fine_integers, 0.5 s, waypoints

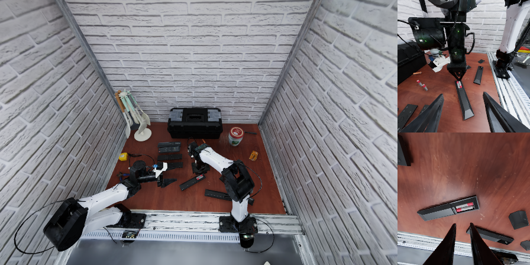R 258 -93 76, -6 5 -100, 22 -97 -6, 24. L 207 50 179, 23 -95 -20, -97 -24 3, 70. Camera -112 -102 932, 63 2 -77, 3 -100 -1
25830,-9300,7640,-30636,-3435,855,2441,20663,4973,17879,15578,-11898,12380,6974

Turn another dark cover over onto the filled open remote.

25995,-9213,7956,-29466,9429,1165,2558,20171,4805,23783,12322,-12153,11991,7006
